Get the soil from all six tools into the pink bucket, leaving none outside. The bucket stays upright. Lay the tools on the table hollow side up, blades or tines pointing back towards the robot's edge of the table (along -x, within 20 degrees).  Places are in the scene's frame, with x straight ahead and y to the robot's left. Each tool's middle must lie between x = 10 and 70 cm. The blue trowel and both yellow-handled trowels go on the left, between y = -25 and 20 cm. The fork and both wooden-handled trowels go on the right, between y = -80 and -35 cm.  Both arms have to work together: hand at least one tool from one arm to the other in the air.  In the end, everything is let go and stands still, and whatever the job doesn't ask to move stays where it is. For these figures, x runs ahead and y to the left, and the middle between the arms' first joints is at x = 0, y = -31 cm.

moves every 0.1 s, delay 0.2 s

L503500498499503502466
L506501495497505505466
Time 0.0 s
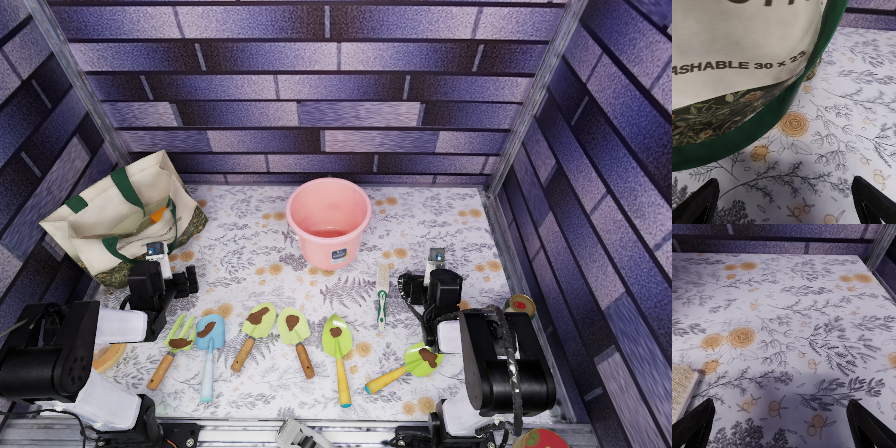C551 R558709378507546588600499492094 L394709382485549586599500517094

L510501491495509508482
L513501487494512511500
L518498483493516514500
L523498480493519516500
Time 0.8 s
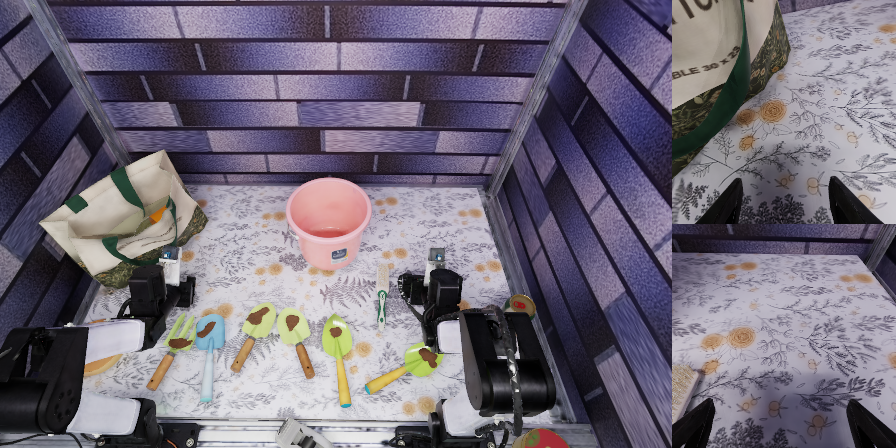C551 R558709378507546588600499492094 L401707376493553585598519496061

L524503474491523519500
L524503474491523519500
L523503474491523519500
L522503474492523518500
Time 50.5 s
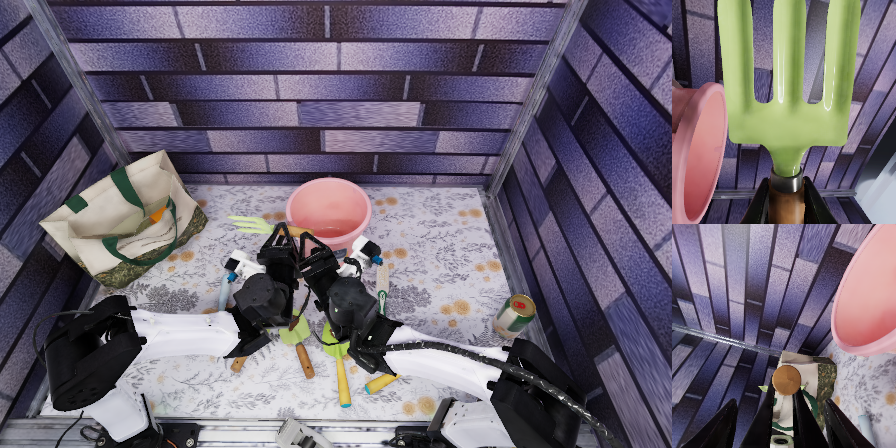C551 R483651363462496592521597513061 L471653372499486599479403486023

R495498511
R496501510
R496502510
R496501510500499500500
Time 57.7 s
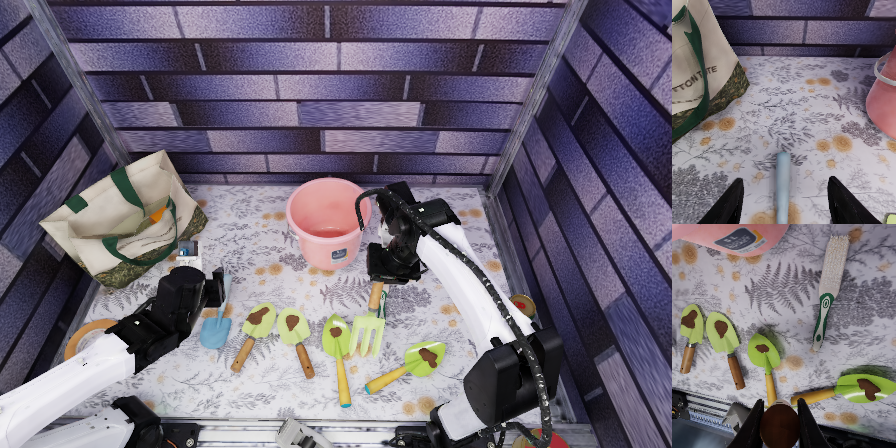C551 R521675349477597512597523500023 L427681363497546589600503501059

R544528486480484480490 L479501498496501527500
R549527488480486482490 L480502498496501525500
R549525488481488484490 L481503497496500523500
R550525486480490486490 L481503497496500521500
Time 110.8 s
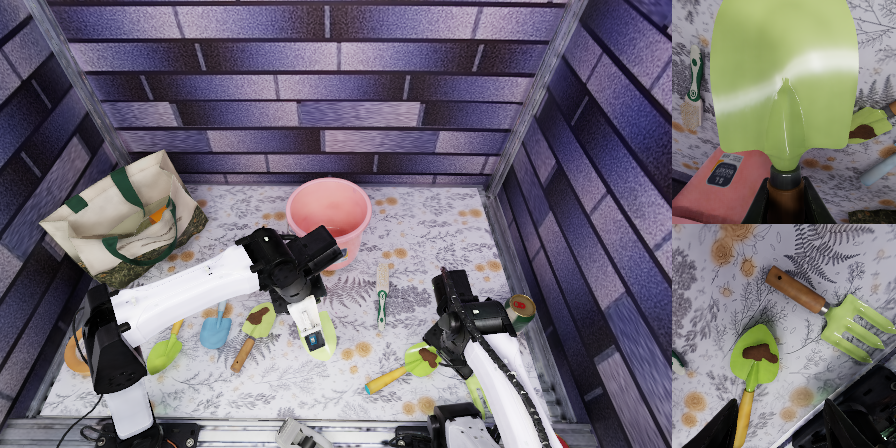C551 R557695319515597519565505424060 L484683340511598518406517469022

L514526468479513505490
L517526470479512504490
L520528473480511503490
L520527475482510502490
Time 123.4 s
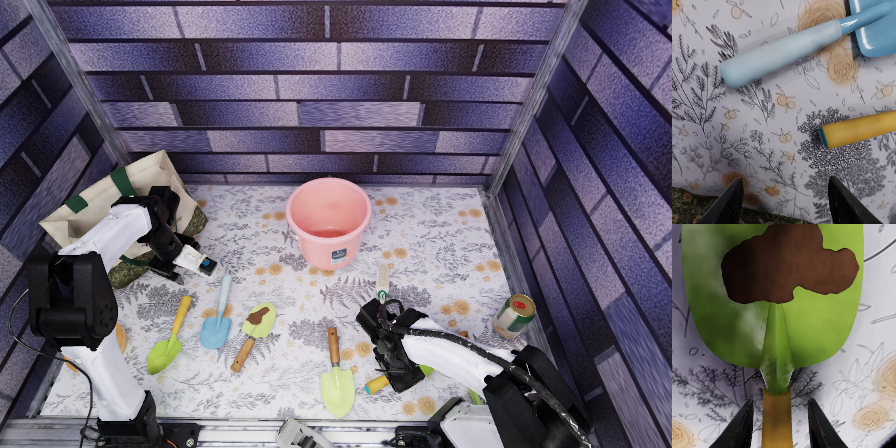C551 R532722317509599505545500411028 L406704373509600503463506407060

R500498501500500500482
R500498501500500500482
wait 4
R502492498499499499490
R504485495498499498490
R505474495497496498490
R505467495497494498490
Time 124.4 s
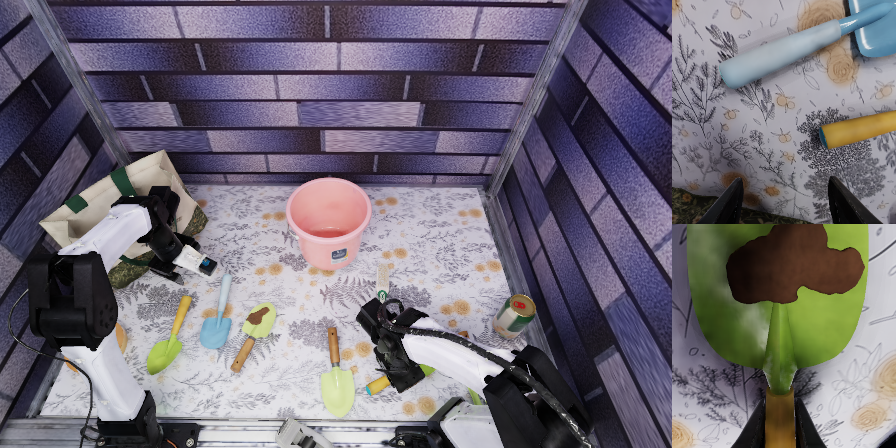C551 R533721316510599504546499411019 L406704373509600503463506407060

R502462503497488498490
R500462509498483499490
R498462519498478499490
R498463524498475499490
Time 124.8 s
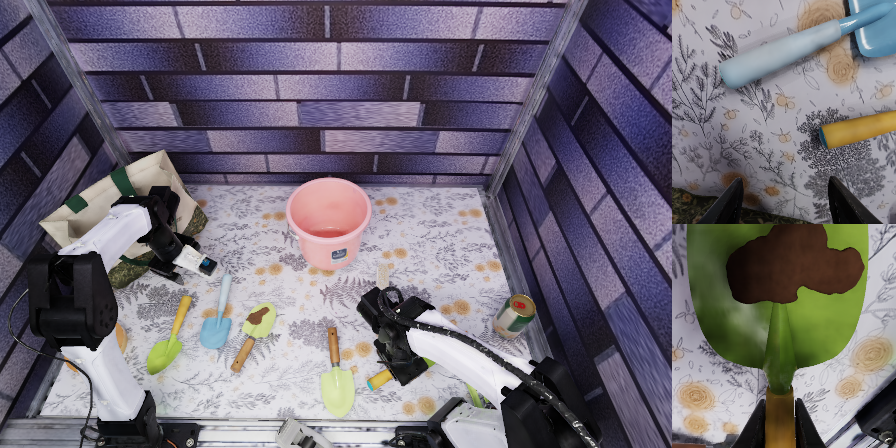C551 R532711318509599505552499414019 L406704373509600503463506407060

R498465528498472498490
R499467530498470498490
R499468530498469498490
R499468531498468498490
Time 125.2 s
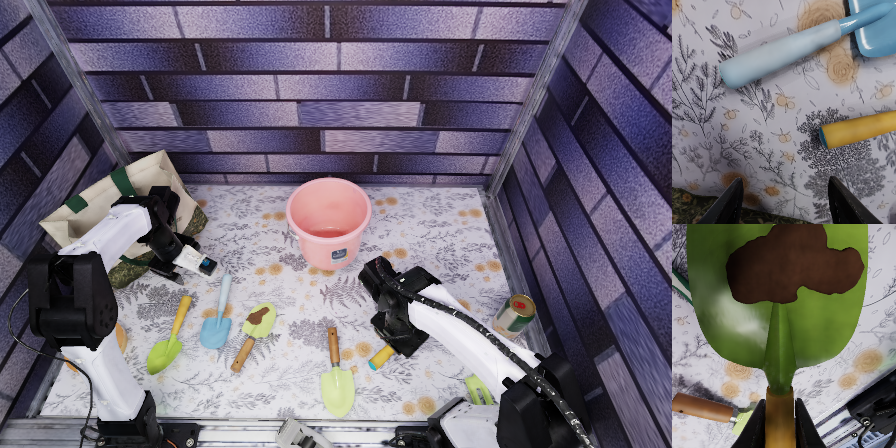C551 R530697329507599508571501429019 L406704373509600503463506407060

R497468532498468498490
R496469533499467499490
R495470534500468499490
R494471535500468499490
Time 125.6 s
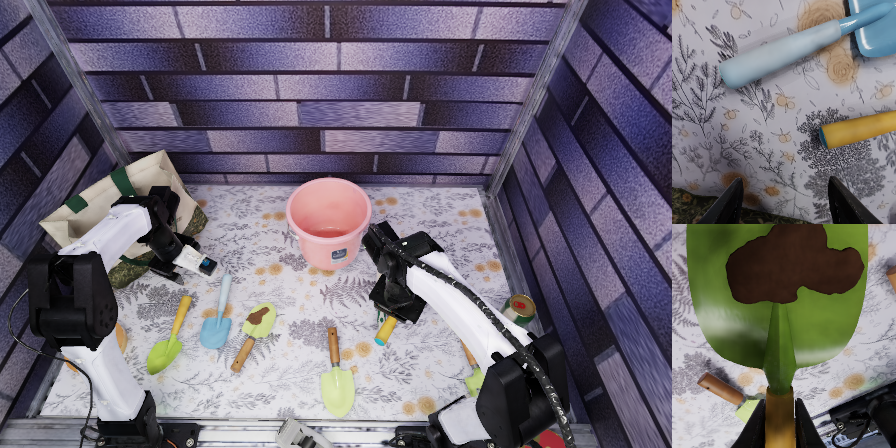C551 R530686340505599510588500452019 L406704373509600503463506407060

R492473536501468498490
R491475538502469498490
R491479537503470497490
R491481537504471497490
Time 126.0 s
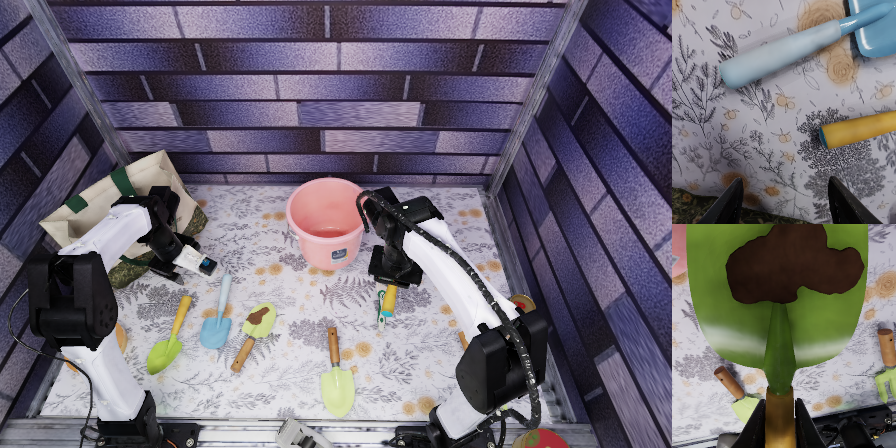C551 R528677353504599514598499479019 L406704373509600503463506407060

R492484536505472495490
R493486536505474494490
R493489537506474491490
R494490539507474490490
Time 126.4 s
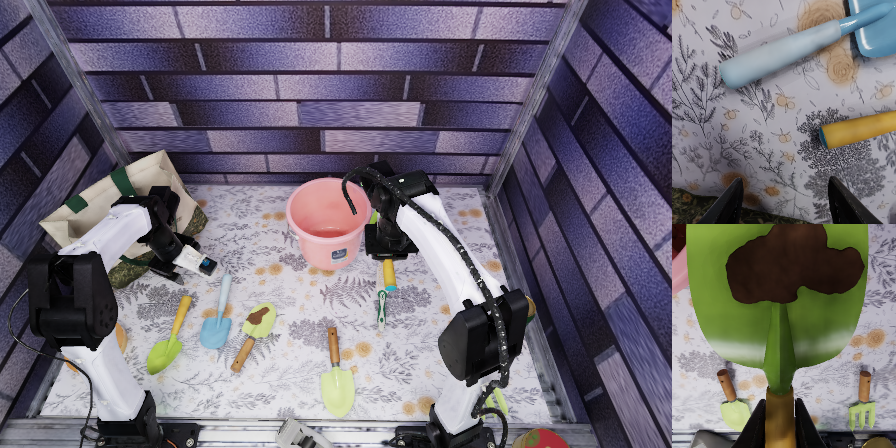C551 R526671364502598518600497506019 L406704373509600503463506407060

R494493539508475487490
R494493538508475486490
R493494536508476483490
R493495534508477482490
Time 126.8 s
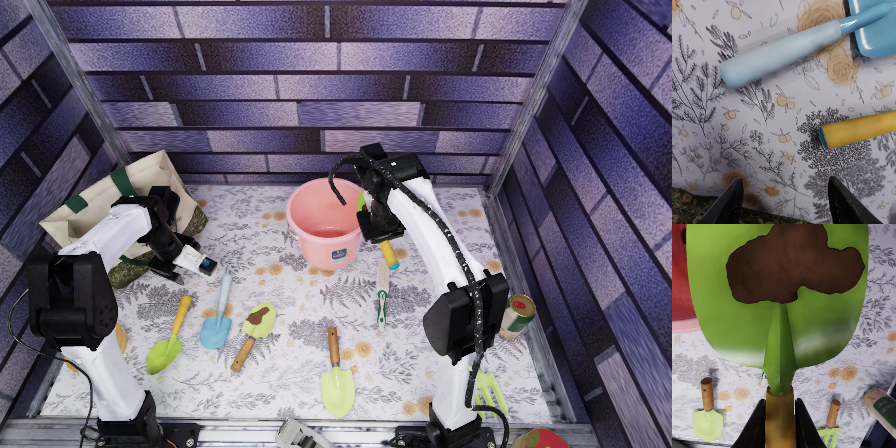C551 R525668374506597524596488526019 L406704373509600503463506407060

R493495528508478480490
R494494525508479479490
R496491522509480478490
R497489521509482477490
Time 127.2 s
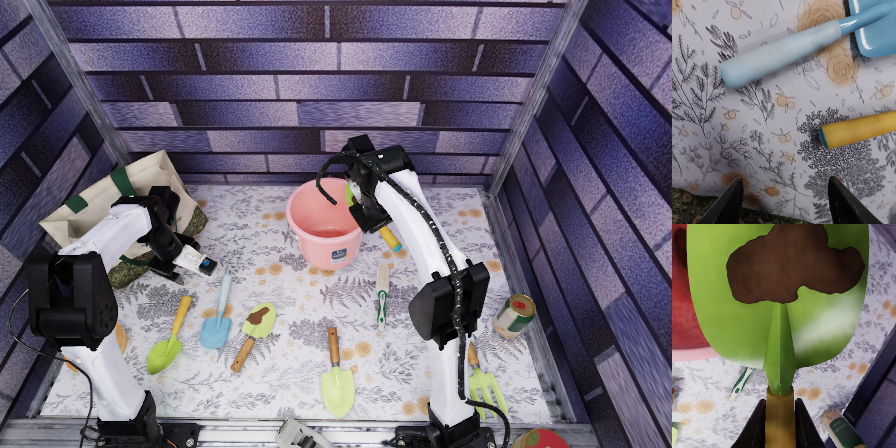C551 R524667383515594531584471545019 L406704373509600503463506407060

R497487520509483476490
R496485520510484476490
R496485519510485475490
R496483518510486475490
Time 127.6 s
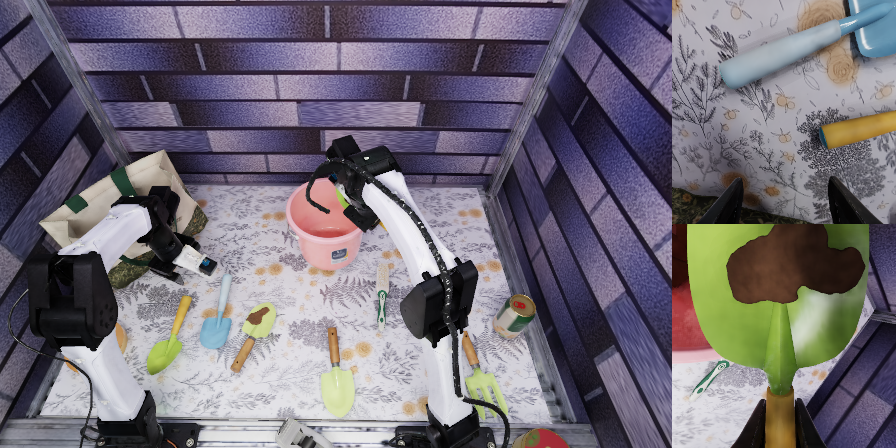C551 R524664387529587541564451559019 L406704373509600503463506407060

R495483518510486475490
R495484519510486475490
R493484519511487475490
R492485518510487474490
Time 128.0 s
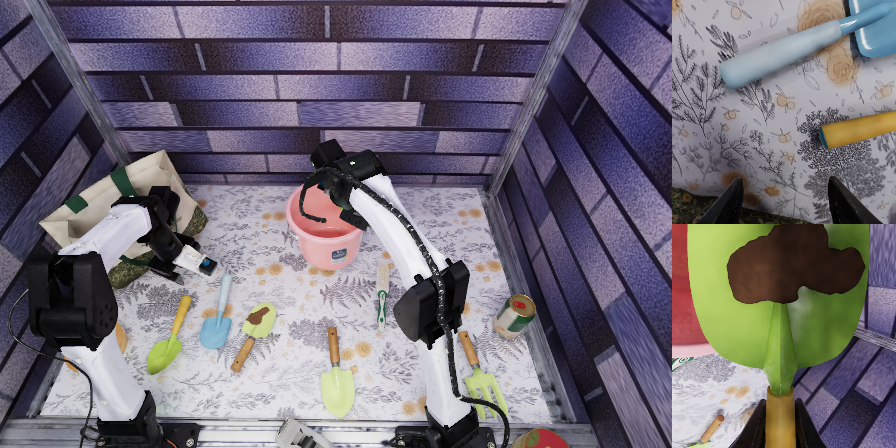C551 R523660390541576550541436565019 L406704373509600503463506407060

R491482518510488474490
R490479517511488474490
R489479517511488474490
R488480515510489474490
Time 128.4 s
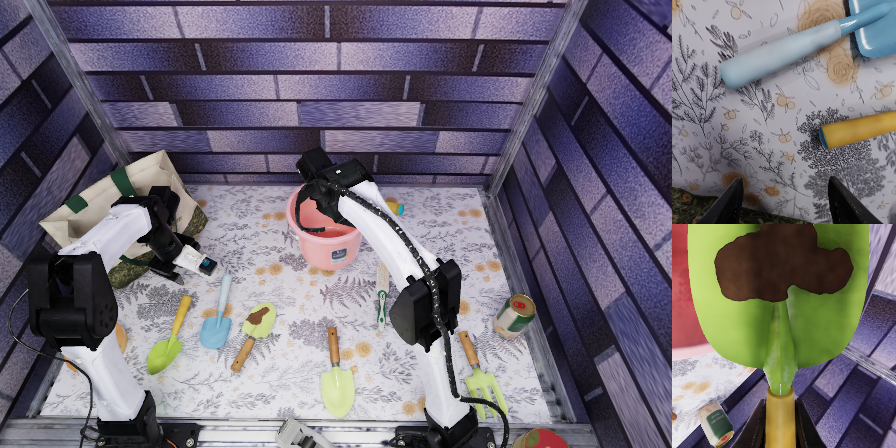C551 R521658393549565558517427567019 L406704373509600503463506407060

R486473513511489475490
R486467512512490475490
R485466509511491475490
R484464507511491475490
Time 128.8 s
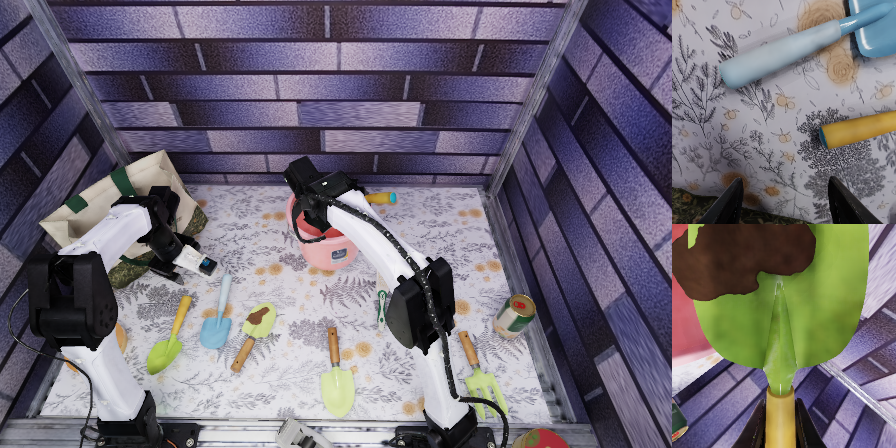C551 R517658398556549567484427566019 L406704373509600503463506407060

R485463504510493478490
R487465501510495482490
R489466500510497487490
R493471499509499491490
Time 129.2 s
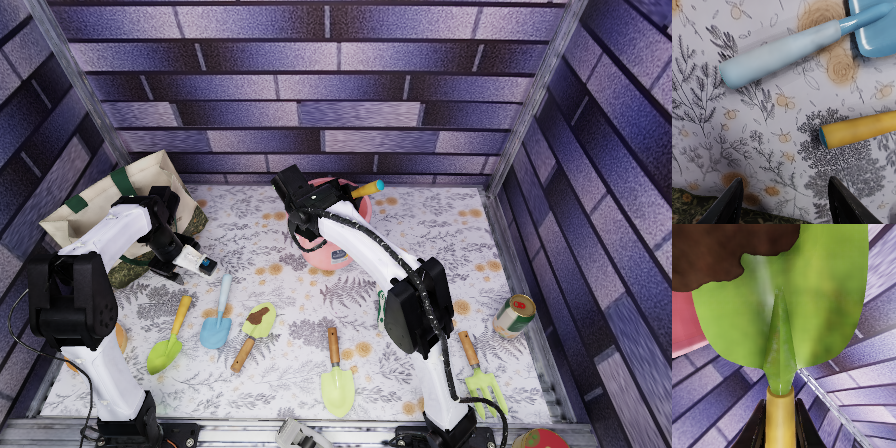C551 R512654400558534574459433562019 L406704373509600503463506407060

R493473498509499493490
R493474497508499493490
R492476495508499493490
R492475495508500495490
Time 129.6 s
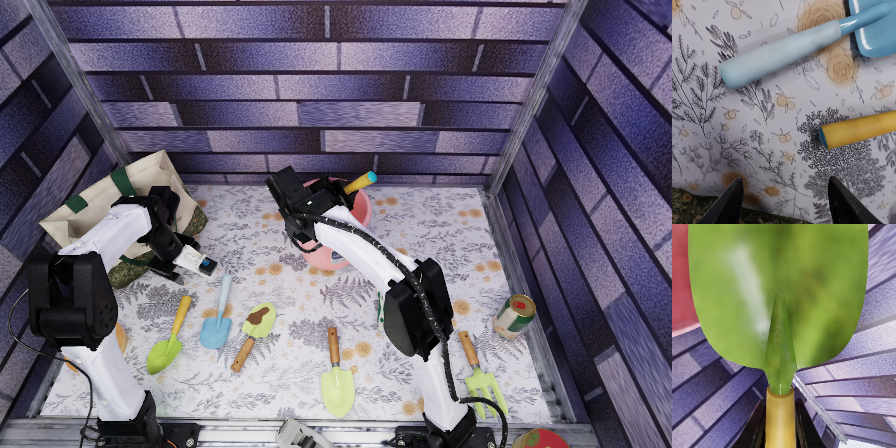C551 R510652401558527577449438560019 L406704373509600503463506407060

R495476495508501498490
R499477495508501501490
R500479496508502502490
R500480496509502503490
